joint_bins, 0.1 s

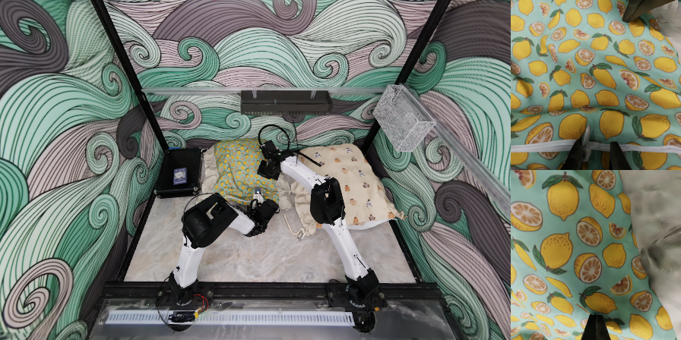R joints 32 145 133 -50 0 50, 511 12 68, 40 25 -88, -23 -90 -36, 0. L joints -49 118 52 23 -43 -33, 379 44 21, 86 4 -50, 5 -100 1, 23. Camera -153 45 866, 66 1 -75, 1 -100 -1

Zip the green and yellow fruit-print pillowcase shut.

128 128 128 128 128 127 0 125 132 135 123 126 126 34
